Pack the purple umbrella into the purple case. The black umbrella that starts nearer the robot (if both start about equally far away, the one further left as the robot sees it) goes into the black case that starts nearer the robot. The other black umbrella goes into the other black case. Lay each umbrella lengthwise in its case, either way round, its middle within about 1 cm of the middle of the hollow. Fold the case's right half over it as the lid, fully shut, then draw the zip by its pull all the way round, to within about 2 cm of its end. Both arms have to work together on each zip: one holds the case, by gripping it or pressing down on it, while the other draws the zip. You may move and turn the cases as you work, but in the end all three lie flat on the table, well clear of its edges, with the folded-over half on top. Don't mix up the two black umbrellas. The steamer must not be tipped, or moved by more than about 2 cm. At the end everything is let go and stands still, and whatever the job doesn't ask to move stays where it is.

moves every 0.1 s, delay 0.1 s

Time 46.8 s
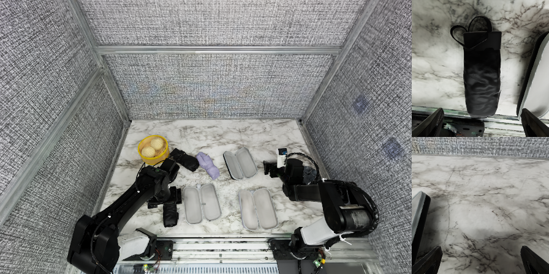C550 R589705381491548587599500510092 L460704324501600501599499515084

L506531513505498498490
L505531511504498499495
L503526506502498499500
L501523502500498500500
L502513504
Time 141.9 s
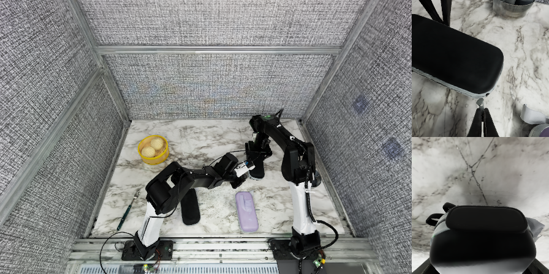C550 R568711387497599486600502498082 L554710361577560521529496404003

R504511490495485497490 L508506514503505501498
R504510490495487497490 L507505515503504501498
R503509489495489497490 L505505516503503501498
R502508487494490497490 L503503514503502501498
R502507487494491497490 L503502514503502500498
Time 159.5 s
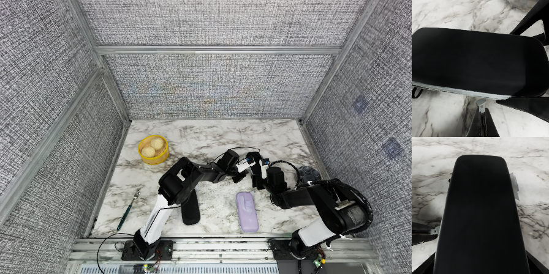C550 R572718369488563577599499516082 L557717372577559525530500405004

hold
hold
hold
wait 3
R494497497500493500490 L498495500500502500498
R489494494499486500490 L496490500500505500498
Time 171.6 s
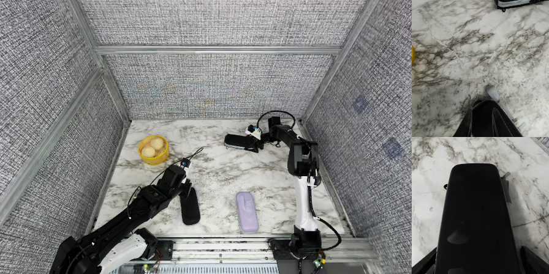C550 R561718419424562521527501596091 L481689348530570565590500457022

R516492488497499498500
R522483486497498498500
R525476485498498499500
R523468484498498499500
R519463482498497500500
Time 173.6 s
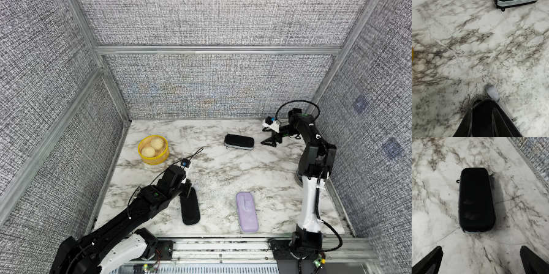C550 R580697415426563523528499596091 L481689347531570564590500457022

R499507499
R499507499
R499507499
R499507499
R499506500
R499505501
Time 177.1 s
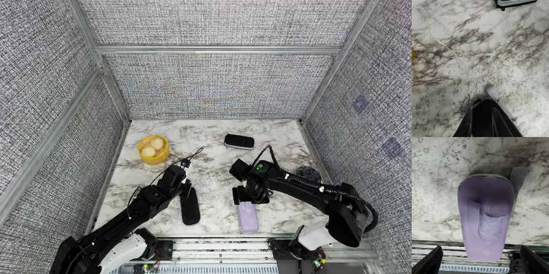C550 R547699324500600496600500504091 L481689347531570564590500457022

R506497504504501498500
R504499503
R501500501
hold
hold
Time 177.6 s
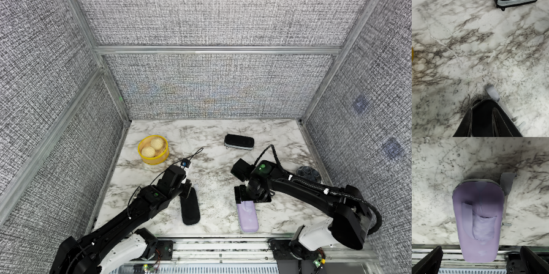C550 R549699325502600499600498503091 L481689347531570564590500457022

hold
R494509512498498502500
R488517524496497504500
R488527523493497504500
R488531518492498503500
R488528509493497504500
R489526505494497504500
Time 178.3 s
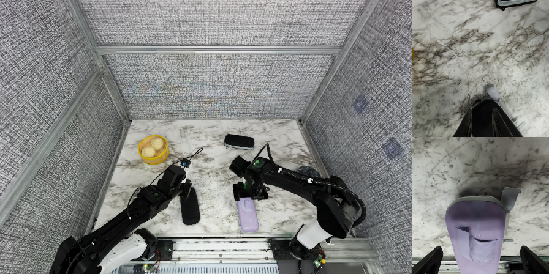C550 R548708331503600492600497503091 L481689347531570564590500457022

R492527502493498504500
R495529500493498502500
R498527500492499501500
R499525499493499500500
R498517500494499501500
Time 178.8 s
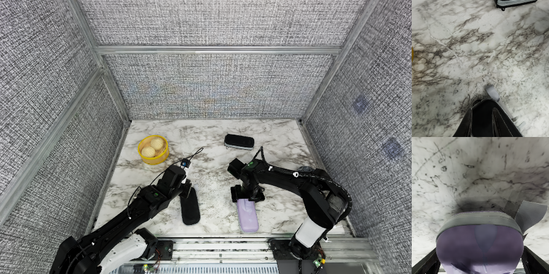C550 R548716330504599485600497504091 L481689347531570564590500457022

R498512499496499502500
R497507499497499502500
R497506499497499502500
R497505500497500502492
R497505500497500502492
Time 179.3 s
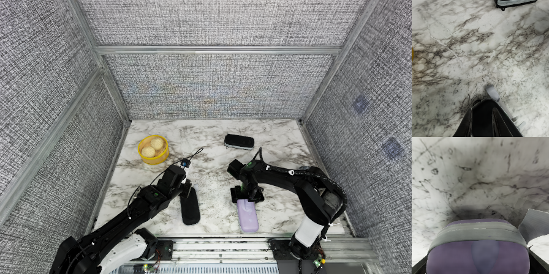C550 R548718330503599483600497504087 L481689347531570564590500457022

R498505500498500502484
R499503500499499501484
R499502500499499500484
R499502500499500500492
R499502500499500500492
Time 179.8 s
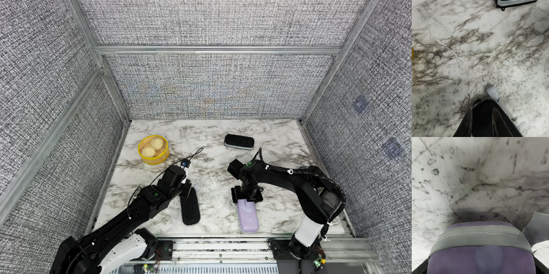C550 R548718330503598482600498505083 L481689347531570564590500457022

R499502500500500500492
R499502500
R499502500
R499502500
R499502500
R499502500
R499502500
R499502500
R499502500
R499502500
R499502500
R499502500
R499502500
R500489504499510500490 L501506492493483501500
R500476508499519499490 L503512483486466501500
R501475517499530499490 L526504481486462502500
R502476522500537500490 L541491488492461503500
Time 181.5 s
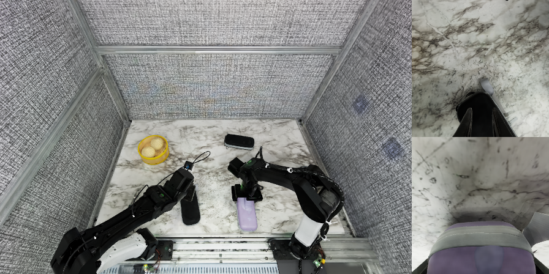C550 R547716335499598482599499488083 L490693341517580558596499474022

R505483523499542499490 L550486487500465505500
R506488523497544499490 L549486484506467507500
R503489524497545499490 L553486486513471506500
R501487525499545500490 L559484491518473505500
R499486525500544501490 L565485490523480501500
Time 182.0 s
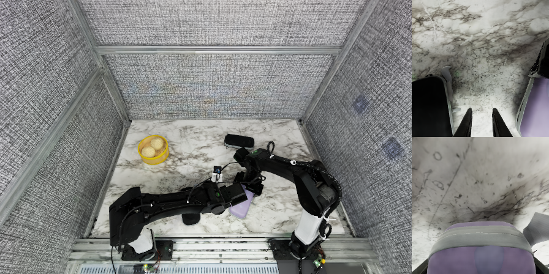C550 R550715344493598483583496444083 L519690334498578563600503499022

R498486524501544501490 L566487486526486498500
R497486524501543501490 L561500486523492496500
R496486523501541501490 L559511491519496495500
R495485521501536502490 L531523506514496500500
R495484520502532502490 L507530518510496504500
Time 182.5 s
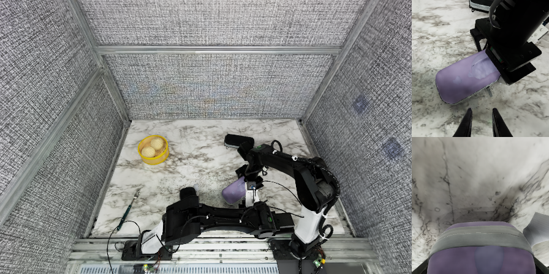C550 R551715353487598488545495411083 L548695326499563578600494506022

R495484516502524502490 L490527521507496506500
R495484513502517502490 L485523520505496507500
R496485509502511502490 L489516514505498507500
R496486507502507502490 L493510509504499506500
R497486505502505502490 L494507506504500506500
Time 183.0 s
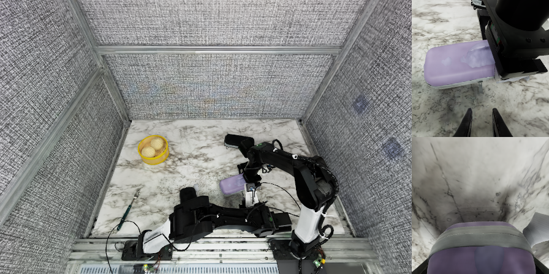C550 R551715355486599491530495405083 L546701330496561579599494509022

R496486505502504503490 L494505505504500507500
R496486505503503503490 L493505505504500507500
R496486505503503503490 L493505505504500507500
R496486504503502502490 L493505504503500507500
R497487504503502502490 L494503503502500506500
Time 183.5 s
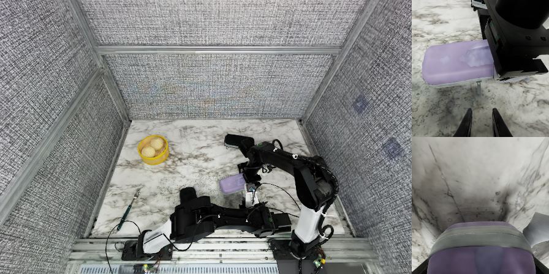C550 R550714357484598492528496404083 L546702331495559581600497509022

R498489502 L495501502501500504500
R500492499 L496499502
R500494498 L498499501
R501498498
R501501498
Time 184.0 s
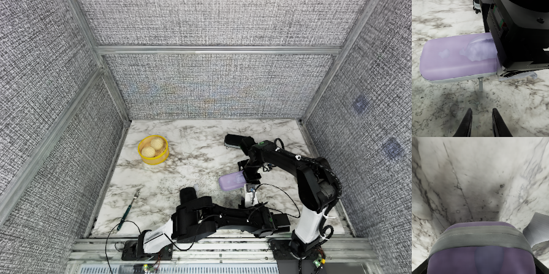C550 R549711357483598494527499404083 L545702332493558581600500509022

R501502498
R501502499
R500502499
R500502499
R501502499
R501502499
R501502499
R500502499
hold
R501502499 L504503507500501498500
L507507514500503497500
L505510518500502497500
L504509520500502497500
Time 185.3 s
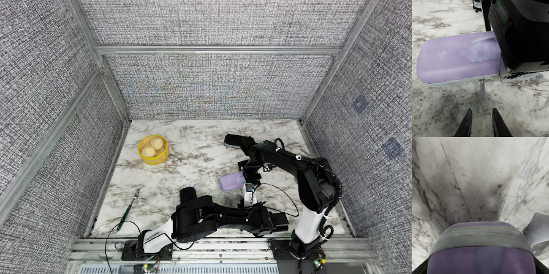C550 R550711357483598494527498404083 L544705334492558581600502508022

L506506517500501496500
L507505513500502496500
L506504511500501496500
L503506510499500498500
L503503507
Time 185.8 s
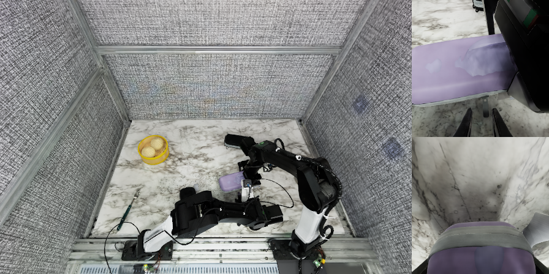C550 R550711357483598493527498404083 L543708340492557581600502508022

L504502505
L505503501
L506503500499501497500
L506503500499501497492
L505503500499501497492
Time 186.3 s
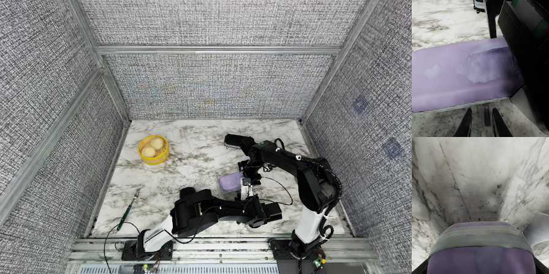C550 R550711357483598493527498404083 L543708341493557582600501508017

L504502500499500498487
L502502500499500499489
L501501500499500499492
hold
hold
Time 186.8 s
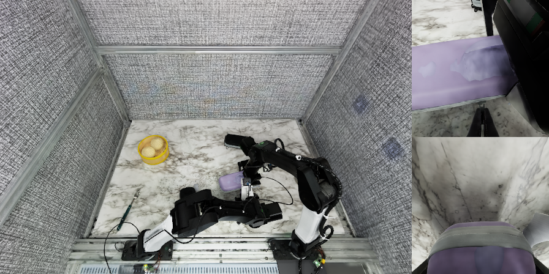C550 R550711357483598494527499404083 L544709341494558581600500508003

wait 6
R500500499499497500490 L500500500500502499498
R501501499499494500490 L500499499500503498498
R500500500499491500490 L494499497500504498498
R499500500499490500490 L489497495500504499498
R499498501499489500490 L484496493
R500497502499489500490 L482495492500502500498
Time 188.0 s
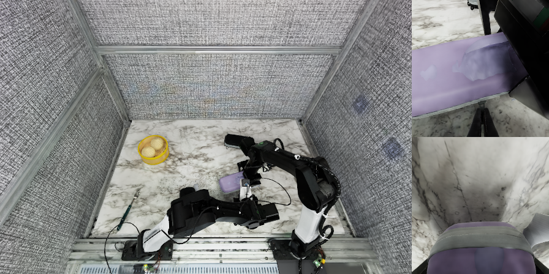C550 R549712357483598492534498406083 L542710340499558581600499501003

R501497503500489499490 L481495490
R503498504500489498490 L481496489501501500498
R504498504500488498490 L485496488501503500498
R504498505500487498490 L488495488501505499498
R504498505500485498490 L492494487501509499498
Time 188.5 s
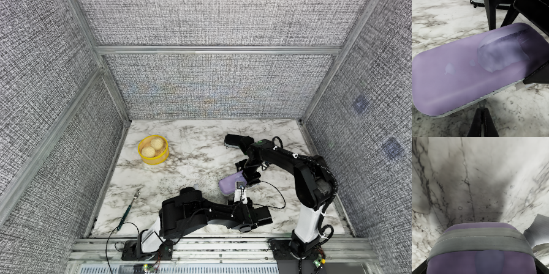C550 R548712357483598490543498410083 L537709337503558581600498497003

R505498506500484498490 L494493487501512499498
R505498506501482498490 L496492488501515499498
R505498507501481498490 L498492489502517499498
R504498507501480498490 L498492491502519499498
R503499507500478498490 L498492493501521498498
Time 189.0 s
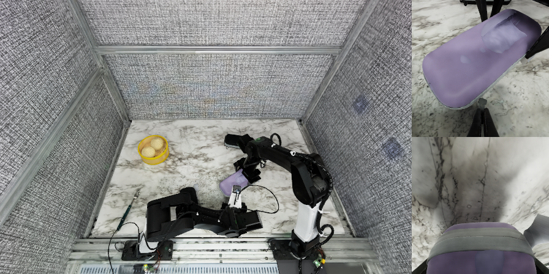C550 R548712359484598487559499420083 L532709332519558579597500476003

R503499506500478498490 L499492496501521499498
R503499506500478497490 L500492499501521499498
R503499506501478497490 L502493502502521498498
R503499505501477497490 L502493503501521498498
R503499503500477497490 L502494502501522498498
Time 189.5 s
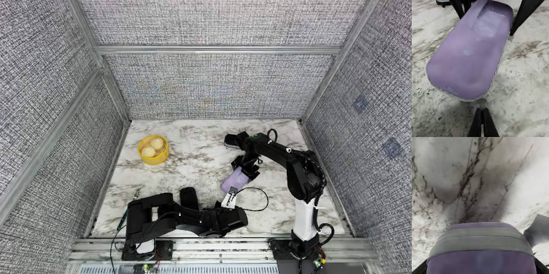C550 R547712363487598485575500434083 L529709331538559571587502451004

R503499502500477497490 L504493502501522498498
R502499502499477497490 L504494500501522497498
R501499502499477497490 L504494499501523497498
R500499502500477497490 L504494497501523497498
R500498502500477498490 L504495496501524498498
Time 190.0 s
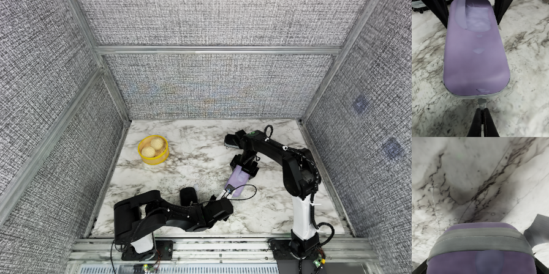C550 R546712364492598482588499453083 L526710334554560559573501432004

R499498502500478498490 L505494495501525498498
R498498504500478498490 L505494496501525497498
R497499504501478498490 L505495497501525497498
R498500504500478498490 L506496497501524497498
R498502503500478499490 L508497499501523497498
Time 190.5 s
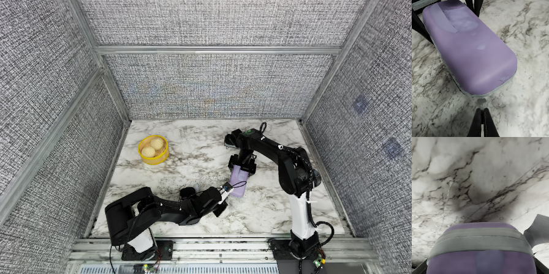C550 R544712365496598481596499473083 L525710336567560543553502415004

R498503504501478499490 L508499501500522497498
R499506503500478499490 L510502505500521497498
R499506504500479499490 L511503509499519497498
R499506504501480499490 L512503513499515497498
R499505502500481498490 L512503514499513497498
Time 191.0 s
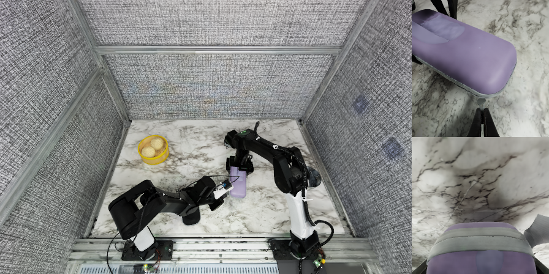C550 R543715366499598481600499492083 L526713340575561528534502406004

R500504502500482498490 L511502515499510497498
R499504502500483499490 L509502516499508498498
R499503500499484499490 L507500516498507498498
R499502499499485499490 L506500516498506498498
R500502499499488498490 L504499512498503498498
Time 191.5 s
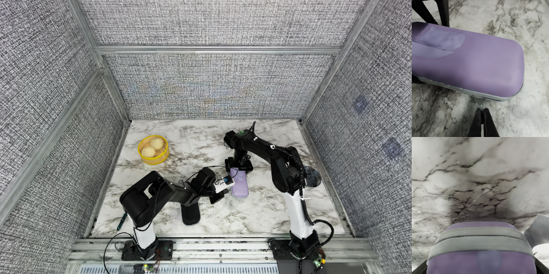C550 R542716367501598482600500504083 L528714346577560521524502403004

R500502498499489498490 L503499510498502498498
R501501498499490498490 L503499510
R502501499499491498490 L503498512
R502501500499492498490 L503498511
R502501500499493498490 L502498511
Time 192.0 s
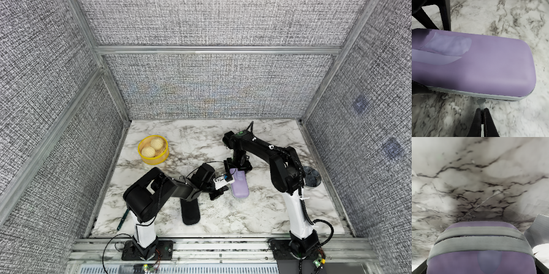C550 R541717367502598482599500511083 L529715349578560518522502402004

R502502499499493497490 L502498512
R502502498499494497490 L503498511
R502501498499495497490 L503497509
R503501497499496497490 L503497507
R503501497499497497490 L503497506
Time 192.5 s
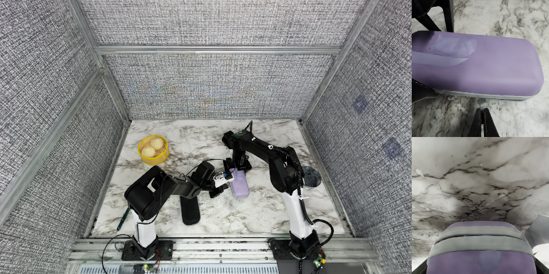C550 R541717367502598482599500515083 L528715350578560518522501402004

R504501498499498498490 L503497506
R504501498 L503497506
R504501499 L502497505
R503501499 L502497504
R502501500 L501498503
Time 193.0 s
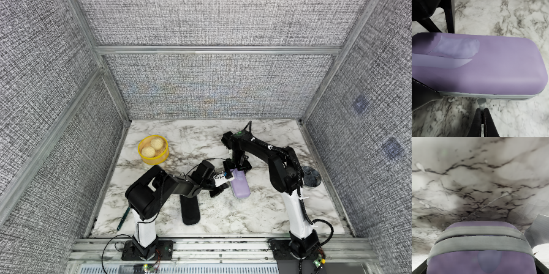C550 R541717367503598481598500518083 L529715351578560517522500402004

R502501500 L501498503
R502501501 L501498502
R501501501 L501498502
R501501502 L501499501
R501501502
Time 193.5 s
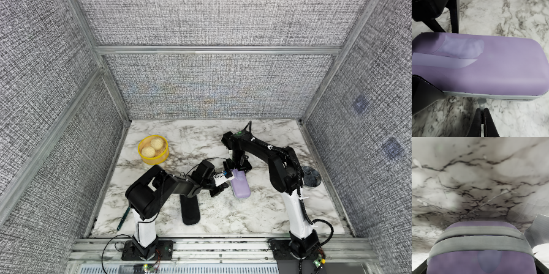C550 R541717366504598481598500518083 L529714352578560518523499403004

R501501502
R500501502
hold
R500504501 L500504500
R500507499 L500510500500501500498
R500507499 L500510500
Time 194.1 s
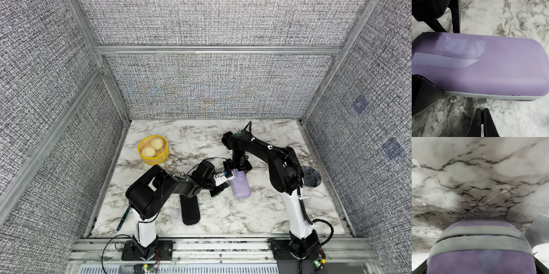C550 R542717366505598481598498517083 L529715352579559518523499403004

R500506498 L499508499
R499504498500499501514 L499507498
R498504498500499501510 L499506497
R498504498500499501508 L498506497
R495503497499499503500 L498506497502502503498
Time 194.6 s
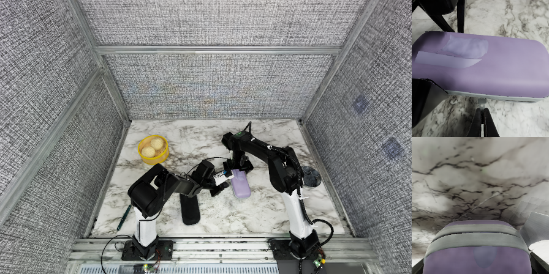C550 R543718366507598482598496517091 L529715353579558518524496403004

R494502498499499503500 L498506497502502503498
R494501498499499503500 L498505497502502503498
R496490499 L498505497502502502498
R497481499500500501500 L499505496501502502498
R496471505504500502500 L498505496
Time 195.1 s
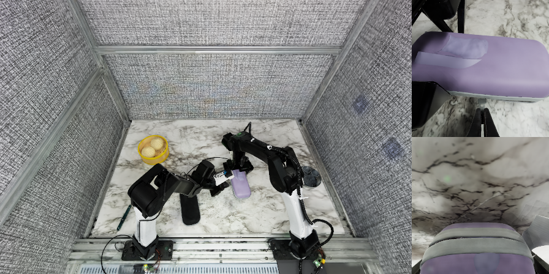C550 R543718366507598481598496518091 L530715353580558518523498403004

R495462512508500503500 L498506496
R495454519513499505500 L498506496
R496447523517497507500 L498505496
R514447524520497507500 L498506496
R531452524522499507500 L498505497
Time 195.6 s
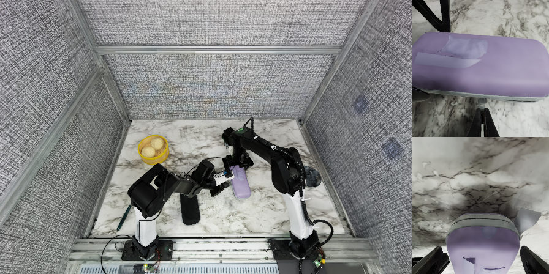C550 R542706370502600494598499521091 L530715353580558518522499402004

R544459523528503506500 L498505497
R551463525534508506500 L498505497
R544468499540509506500 L498505497
R537470475544510505500 L497505498
R526472459548513506500 L497504498
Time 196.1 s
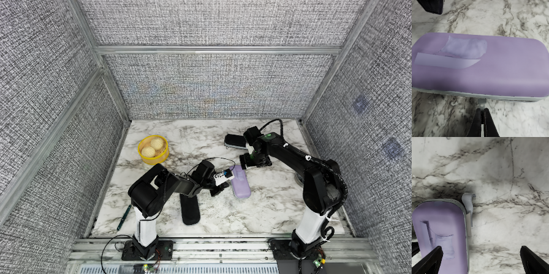C550 R563700363500598521599497513091 L530715353580558518522499402004

R516472461552518508500 L497504498
R487477469552515513500 L498504497
R465483471549511518500 L498504497
R449496474538502517500 L498504497
R447506475529498515500 L498504498
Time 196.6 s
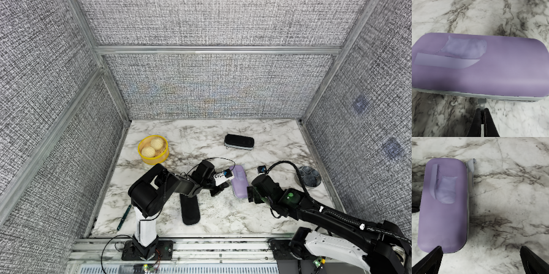C550 R555704335491573567598496518091 L530715353580558518522499402004

R463508489519501510500 L498503498
R476508499513504506500 L499502499
R488497509510507508500 L499503499
R492490510509507508500 L499503499
R493486509507505509500 L499502499
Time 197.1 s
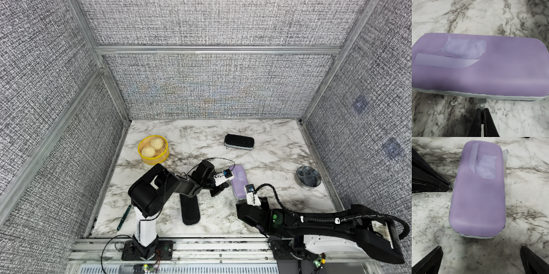C550 R549710331490567573598493520091 L530715353580558518522499402004

R494487508506504508500 L499502499
R495489507505504507500 L499502499
R496489507505504506500 L499502499
R497491505504503505500 L499502499
R498493504502502503500 L499502499
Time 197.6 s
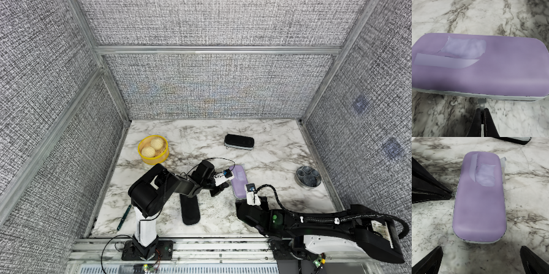C550 R548708333489564576598497517091 L530716353580558518522499402004

R498495502 L499502499
R498497501 L499502499
R498497501 L499502499
R498497501 L499502499
R498497501 L499502499
